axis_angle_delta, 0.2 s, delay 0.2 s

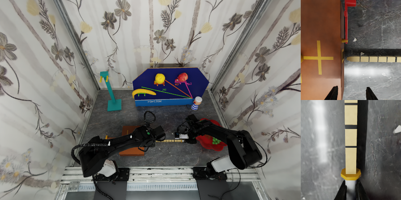R 209 -188 26, -3 23 -97, 100 0 -3, 13. L 174 91 98, 28 1 -96, 0 -100 -1, 42. Camera -119 86 912, 63 -2 -78, -1 -100 1

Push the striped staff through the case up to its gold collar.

right position: 0.8 0.3 0.6; rotation: 0.10 -0.91 -0.40 1.2; gripper: 0.0
left gripper: 4.3
